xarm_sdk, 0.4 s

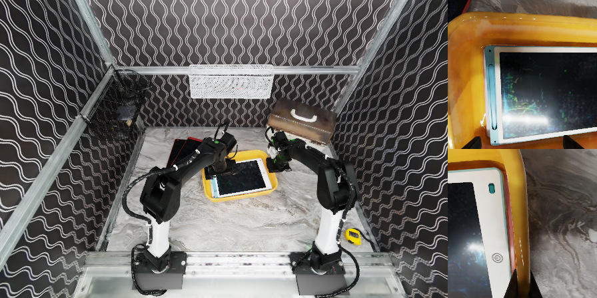R 400 -179 57, 15 14 -98, 16 -98 -11, 8. L 339 67 117, 14 -12 -98, 18 -97 14, 92. Camera -119 58 882, 62 0 -78, 1 -100 0
right.set_servo_cartesian([399.6, -178.9, 56.8, -173.4, -9.5, 7.9])
right.set_gripper_position(72)
left.set_servo_cartesian([339.3, 66.7, 117.2, 171.8, -6.4, 11.3])
left.set_gripper_position(838)

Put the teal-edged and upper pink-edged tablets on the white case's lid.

right.set_servo_cartesian([401.4, -167.4, 53.6, -169.0, -10.2, 7.2])
right.set_gripper_position(0)
left.set_servo_cartesian([360.8, 84.3, 128.2, 173.0, -11.4, 11.7])
left.set_gripper_position(850)
